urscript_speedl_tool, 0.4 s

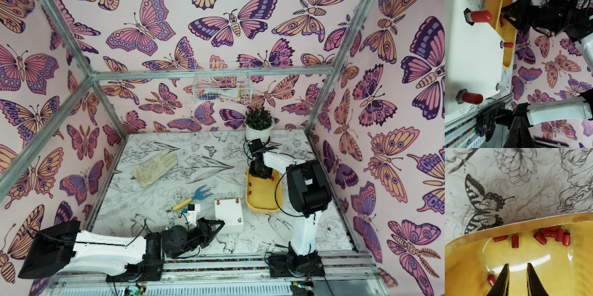R 173 825 526, 10 96 25, 96 -3 -29, 20. L -16 705 246, 84 22 49, 19 -97 11, 0. Camera 874, -1 76 65, 100 2 0

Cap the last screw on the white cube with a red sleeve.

speedl(in_tool([-0.002, 0.001, 0.027, 0.00, 0.00, 0.01]), a=5) # right
rq_move(201) # right
speedl(in_tool([0.000, 0.000, 0.000, 0.00, 0.00, 0.00]), a=5) # left
rq_move(255) # left
